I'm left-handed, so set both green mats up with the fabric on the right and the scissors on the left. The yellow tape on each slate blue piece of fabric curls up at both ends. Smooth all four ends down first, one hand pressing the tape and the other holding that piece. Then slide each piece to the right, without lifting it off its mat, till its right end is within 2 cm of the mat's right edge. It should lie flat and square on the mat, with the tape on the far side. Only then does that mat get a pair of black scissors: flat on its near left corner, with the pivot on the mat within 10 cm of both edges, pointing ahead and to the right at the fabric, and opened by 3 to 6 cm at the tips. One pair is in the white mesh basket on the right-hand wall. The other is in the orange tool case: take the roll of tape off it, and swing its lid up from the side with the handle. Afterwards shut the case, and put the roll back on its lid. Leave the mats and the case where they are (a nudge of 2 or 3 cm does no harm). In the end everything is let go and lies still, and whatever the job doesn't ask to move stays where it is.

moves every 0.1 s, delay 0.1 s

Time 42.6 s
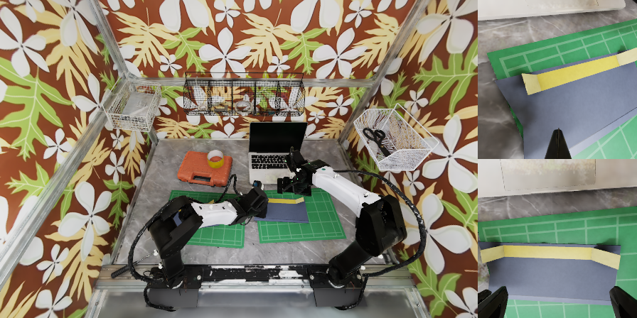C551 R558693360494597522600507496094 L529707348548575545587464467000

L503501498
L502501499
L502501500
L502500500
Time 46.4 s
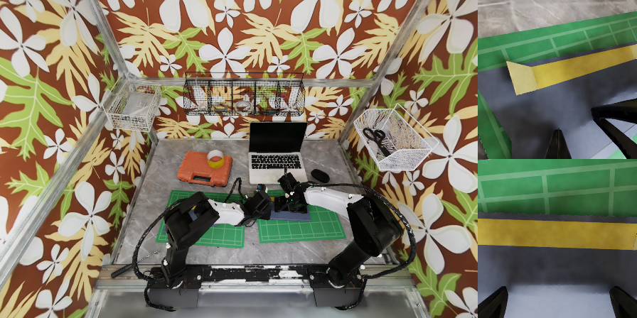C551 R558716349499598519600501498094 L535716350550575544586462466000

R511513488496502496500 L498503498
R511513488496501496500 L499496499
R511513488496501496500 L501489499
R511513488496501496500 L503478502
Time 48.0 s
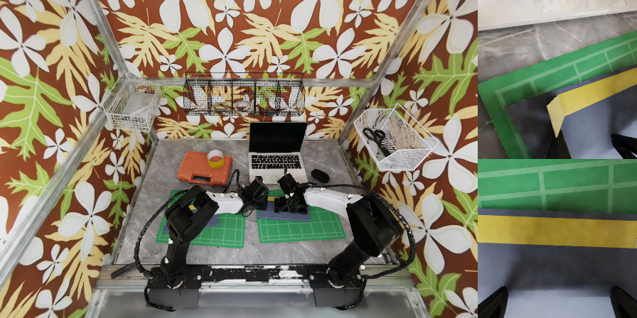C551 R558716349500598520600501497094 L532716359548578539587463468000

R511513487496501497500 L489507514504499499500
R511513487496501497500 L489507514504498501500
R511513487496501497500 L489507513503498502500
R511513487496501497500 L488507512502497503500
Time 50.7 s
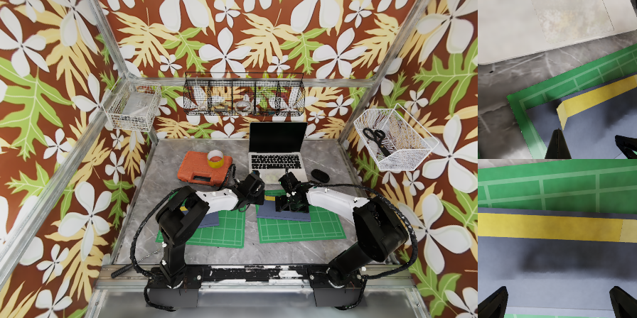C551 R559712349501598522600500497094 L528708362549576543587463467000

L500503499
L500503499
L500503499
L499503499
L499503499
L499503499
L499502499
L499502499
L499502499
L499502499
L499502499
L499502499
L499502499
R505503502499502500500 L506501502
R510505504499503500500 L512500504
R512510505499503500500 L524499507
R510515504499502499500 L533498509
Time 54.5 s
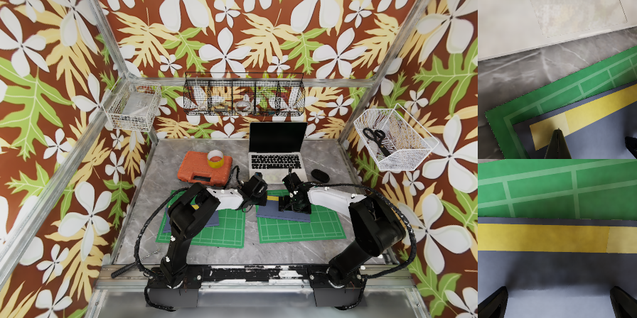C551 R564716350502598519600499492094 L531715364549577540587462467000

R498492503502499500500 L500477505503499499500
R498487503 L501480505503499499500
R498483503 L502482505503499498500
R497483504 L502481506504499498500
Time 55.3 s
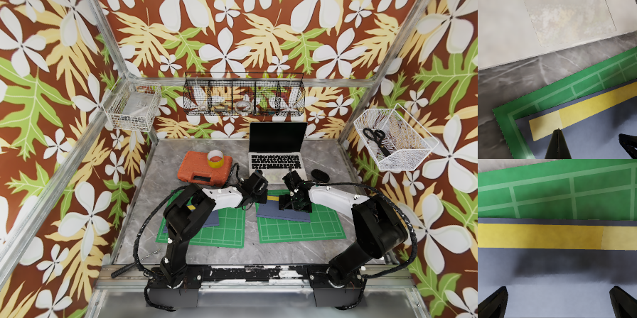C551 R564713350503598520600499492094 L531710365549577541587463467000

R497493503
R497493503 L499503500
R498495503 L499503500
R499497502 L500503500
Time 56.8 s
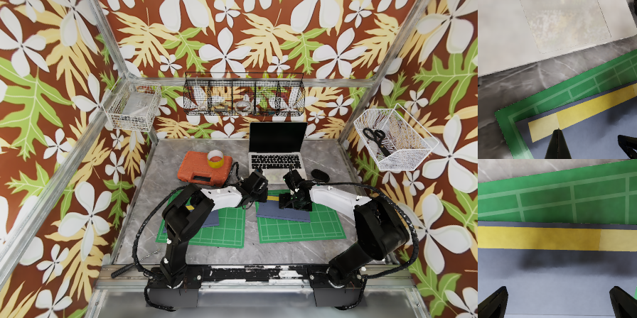C551 R563712351502598521600500492094 L532708365549576543587462467000

L499503499
L499503499
L500502499
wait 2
L503503493
L506504487
R502501507500500501500 L510507476
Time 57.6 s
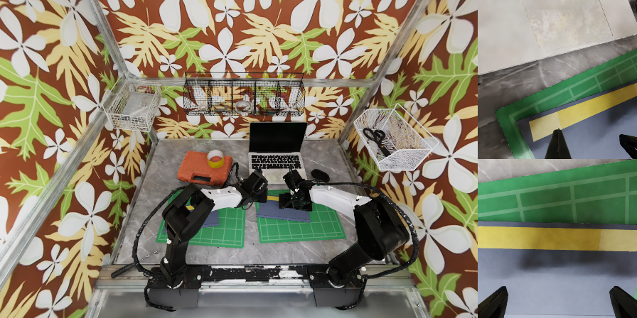C551 R563712351502598521600500492094 L531709365549576543587463468000

R504501514500501503500 L516506466
R507502527500501505500 L515508470
R510504536499502506500 L512507479502498498500
R510509530499501506500 L506505493502497497500
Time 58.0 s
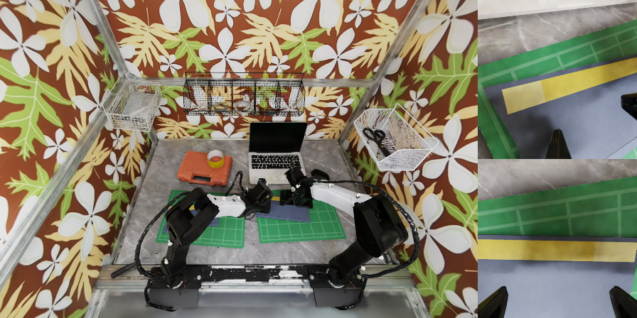C551 R565711356501598522600501490094 L535715354548578540587464466000

R507512521499499506500 L502506500502496498500
R506516507499498504500 L501508501502497498500
R505518501499498503500 L500511500
R504519495497499502500 L498511500
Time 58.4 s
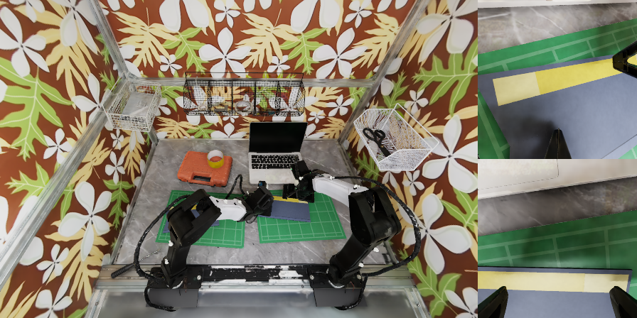C551 R568712363498597522599505489094 L536716353549576543587462467000

R504521488494499501500 L497511498
R503518489494499501500 L496510497498500503500
R502515491495500501500 L495511496498500504500
R502513492496500501500 L495511496498500504500
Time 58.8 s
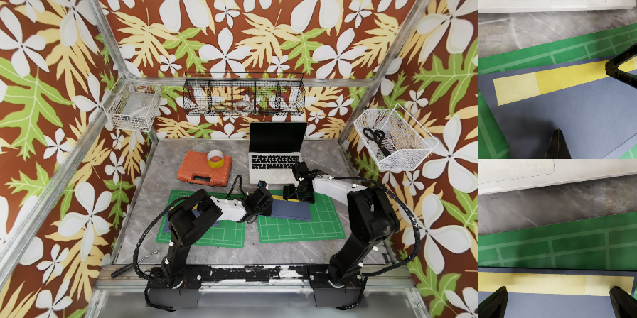C551 R569715362498598521599504490094 L537716354551574545586461467000

R502512492496500501500 L496511496498500504500
R502512492496500501500 L495511496498500504500
R502512492496500501500 L495510496498500504500
R501510493497500501500 L495510496498500504500
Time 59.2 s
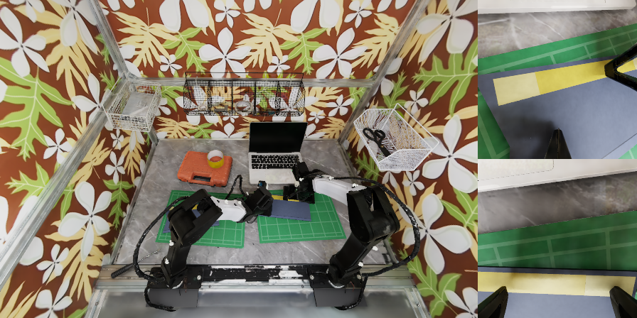C551 R569715362498598521599504490094 L537716354551574545586461467000

R501508494 L495510496498500503500
R501508494 L495510496497500503500
R501508494 L495510496497500503500
R501501495497500501460 L496503497497500503540
R501493496497500501460 L496495497498500503540
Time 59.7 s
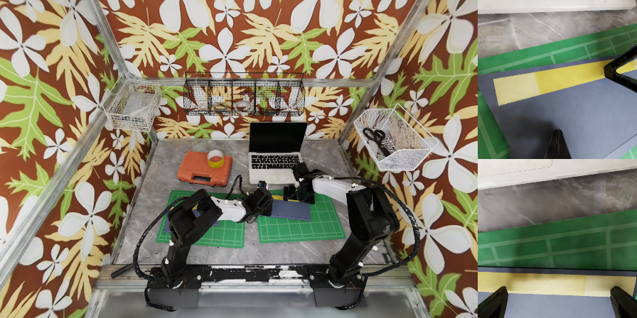C551 R569716362498598520599504490094 L537716354551574545586461467000

R483480494498498503460 L485482497496499505540
R468467493500496504460 L470472497495497507540
R447458492504494506460 L451458497494495508540
R432453490507493508472 L441447498494495507529
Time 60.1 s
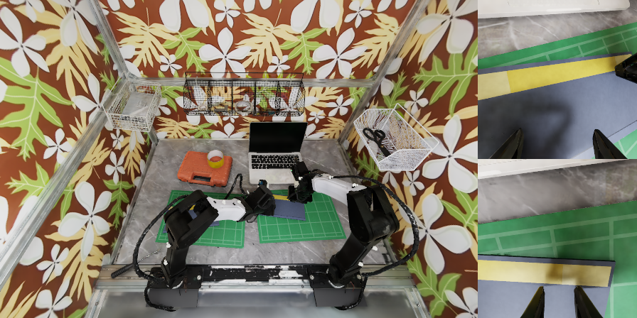C551 R569714360498599517600504491028 L537712353550575544586461467065

R425459487508492510489 L435444498495494506513
R423467486508492510500 L432450495494495505505
R422478486508491511500 L428468490492496507500
R419482488509490513500 L423483487490495509500
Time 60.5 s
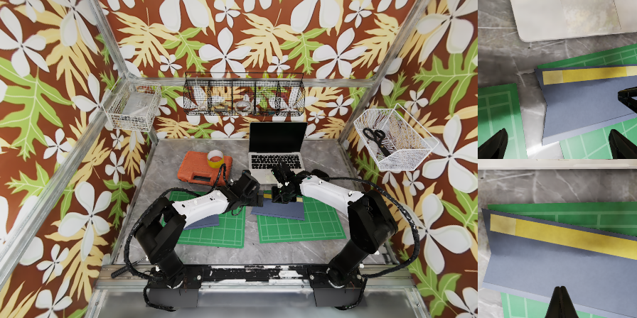C551 R543704354487597522599512507000 L514697355538581544592467480094

R416486492511489515500 L421491486489495509500
R414489494511489515500 L422492486489495509500
R411489495512489516500 L423491487490495508500
R408486495512488517500 L424490487490496507500
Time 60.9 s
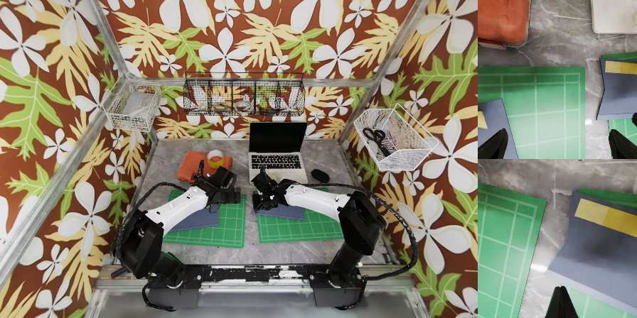C551 R520704348474593525595521523000 L488696353524590538597476496094

R406484495513488518500 L423491486490496507500
R404483495513487518500 L422491486490496508500
R406487494512488517500 L425490486492498507500
R408490493511489517500 L428487489493499506500
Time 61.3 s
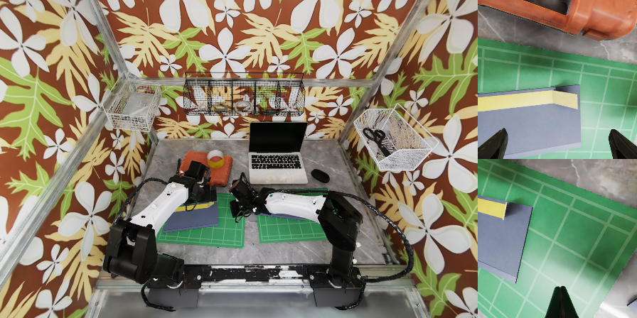C551 R493705343458587527587530540000 L460697351510596527598487511094

R422494494510492514500 L442483494497501504500
R434495496508494512500 L454482498500503502500
R450492499507497510500 L470485499501505501500
R460490502506499509500 L479488500501505500500
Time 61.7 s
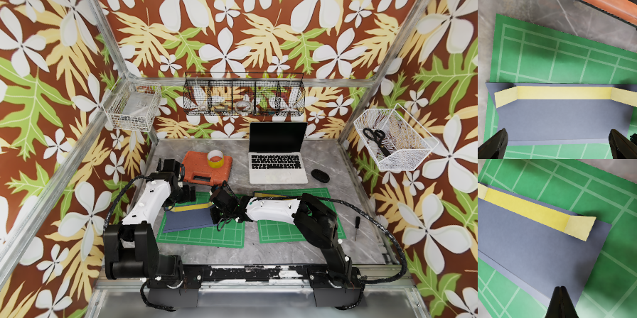C551 R472709339448581526579535550000 L439696348502598519598494519094

R473487502505500507500 L491487503503506499500
R480486502504501506500 L498486505504505499500
R485485502504501505500 L502486506505504498500
R487486503504501505500 L503486506505503498500
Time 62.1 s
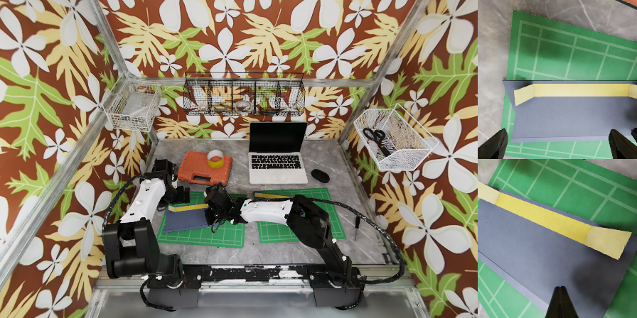C551 R467710339445579527577536552000 L434696346501599516598496517094

R487486502504501505500 L503486507505503498500
R487487501503501505500 L503486507505502498500
R489488501503501504500 L503487506505502498500
R492492501502501503500 L502491503504501498500
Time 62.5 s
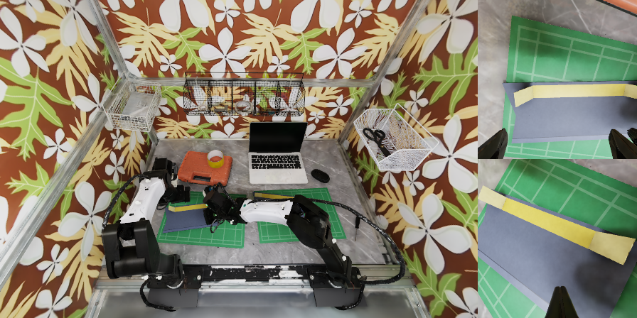C551 R466709339444578528577536553000 L435695347502598518599495515094

R497497502 L501494501
L500496500
hold
hold
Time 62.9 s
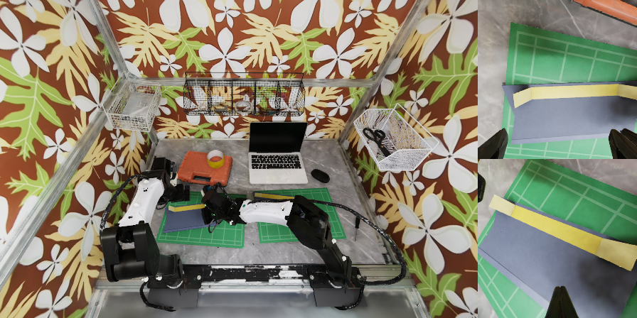C551 R464706339442576530576537553000 L435693348504598521599493514094

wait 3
R500508502
R500515505
R501523507499501500500 L501509501
R502528508499502500500 L502518503
R503524504 L503535505
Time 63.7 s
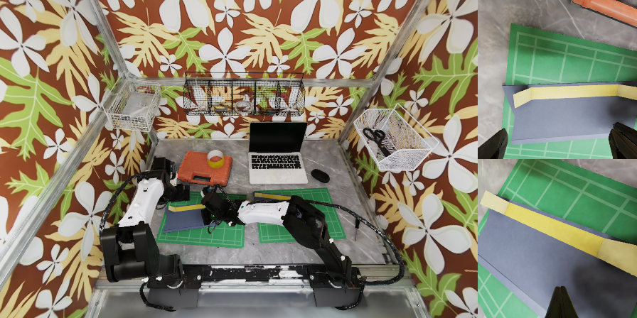C551 R463710340442576530577537553000 L435693348504598521599493514094

R506520503 L505548507499499501500
R507514502 L503551509
R507509503 L501546511
R507507503 L495534511503498501500
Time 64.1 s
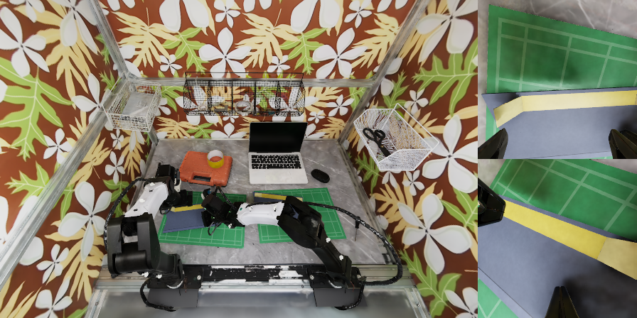C551 R462715340442575531576538552000 L436706348505598518599492514094

R508508502 L491527509504498501500
R508509502 L488521505503498501500
R508509501 L486519502
R508508501 L491518497498500501500
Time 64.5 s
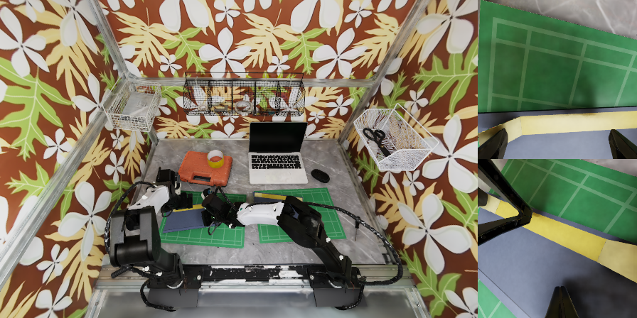C551 R462715341442575531576538552000 L434713349504598521598492516094

R505504500 L497519492495501500500
R504504499 L500516492495501500500
R505504499 L501513493496501500500
R505504499 L501501498499501501500
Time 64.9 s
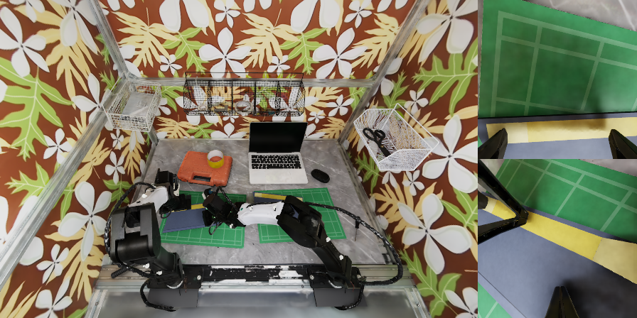C551 R463716341441575531576539552000 L432716349504598520598493516094

R504504499 L501492501501501501500
R505504499 L506491492501500502500
R504504499 L510491484501500504500
R504504499 L514496472499500505500
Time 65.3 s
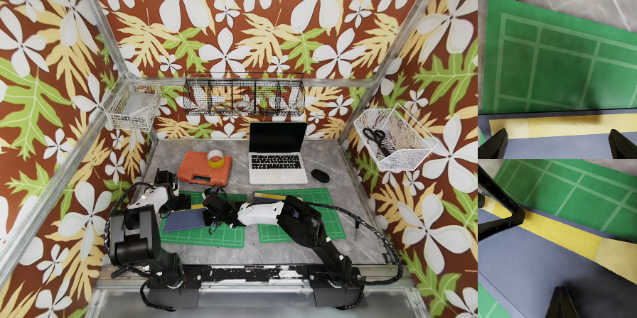C551 R463716341441575531576539552000 L433713348503597522599493515094

R504504499 L517506461496499506500
R504504499 L512514465495498506500
R504504499 L506517473495497505500
R504503499 L500520481494496504500
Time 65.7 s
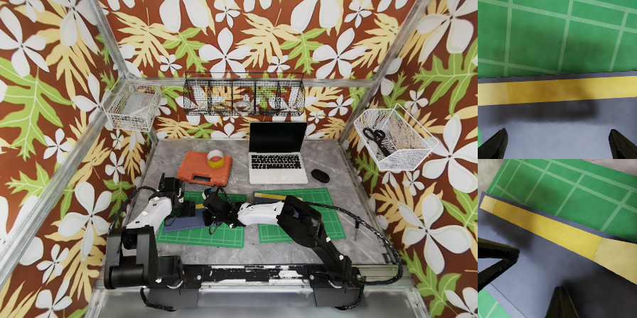C551 R463716341441575531576539552000 L438712341501597523599496512094

R503503499 L499521483494496503500
R501496499 L499519485494497502500
R500489499 L499518484493498502500
R496479503 L499514487494498502500
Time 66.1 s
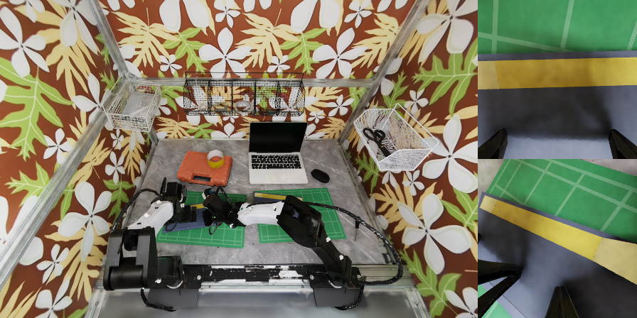C551 R463716341441575531576539552000 L439716336499598519599498514094

R491470508 L499514487494498502500
R485470522 L499514487494498502500
R477472535503499504500 L499514487494498501500
R473478536504498507500 L499514487494498501500
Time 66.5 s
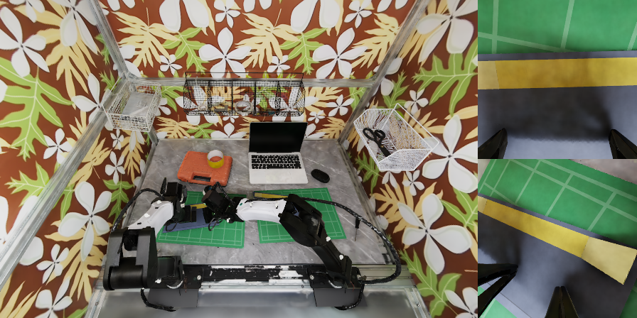C551 R464713344447580529580535549000 L439716336499598519599499514094

R475486529503497506500 L499514487494498501500
R478487514503496506500 L500514487494499501500
R476481505504496508500 L500514487494499501500
R476477502505496509500 L500514487494499501500
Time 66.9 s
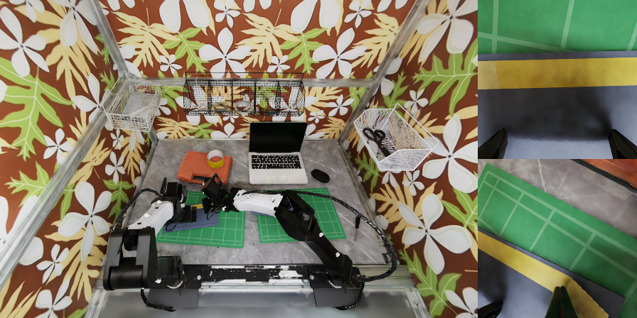C551 R463714353450581530582533547000 L439716336499598519599499514094

R475475502505496510500 L500514487494499501500
R475475503505496510500 L500514487494499501500
R474475503505496510500 L500514487494499501500
R477477504505497509500 L500514487494499501500
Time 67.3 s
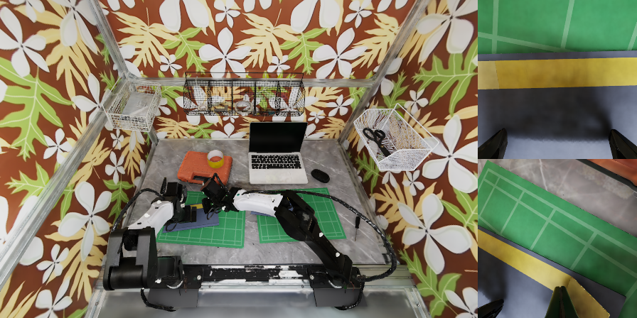C551 R463714353450582529582533547000 L439716336499598519599499514094

R483484503504498507500 L500514487494499501500
R490493501503499505500 L500514487494499501500
R494499499 L500514487494499501500
R496501498 L500514487494499501500
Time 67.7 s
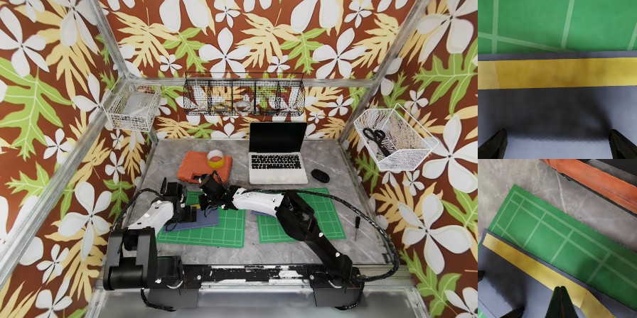C551 R458708355443576532578537550000 L439716336499598519599499514094

R499503497 L500514487494499501500
R501504497 L500514487494499501500
R503504498 L500514487494499501500
R503504499 L500514487494499501500
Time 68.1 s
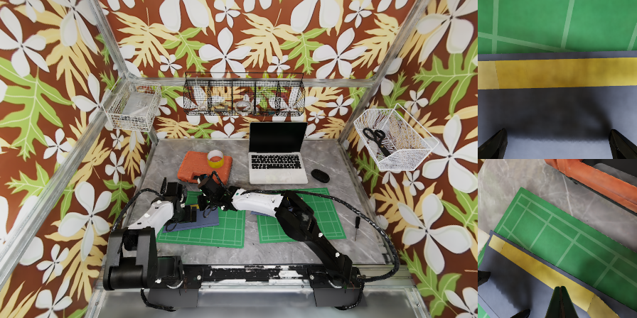C551 R457708354442575532577538551000 L439716336498598519599499514094

R503503499 L500514487494499501500
R502502500 L500514487494499501500
L500514487494499501500
L500514487494499501500
